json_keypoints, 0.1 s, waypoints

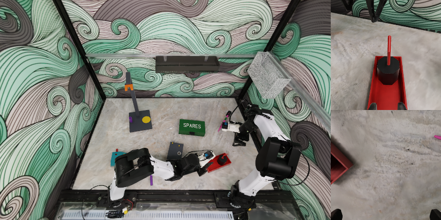R 302 -358 115, 6 15 -99, 94 -34 0, 93. L 168 -188 98, 35 -87 -34, -93 -37 1, 23. Camera -123 49 879, 64 1 -77, 0 -100 0
{"right": {"points": [295.2, -376.8, 233.5, 249.0, -339.0, 115.0, 355.2, -377.8, 115.2]}, "left": {"points": [126.9, -83.2, 139.1, 148.3, -196.1, 98.3, 188.6, -180.0, 98.0]}}

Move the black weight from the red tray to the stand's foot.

{"right": {"points": [295.6, -376.9, 233.2, 250.1, -338.3, 114.7, 356.1, -377.5, 115.1]}, "left": {"points": [128.7, -101.7, 144.1, 148.5, -216.9, 109.4, 189.1, -201.9, 109.5]}}
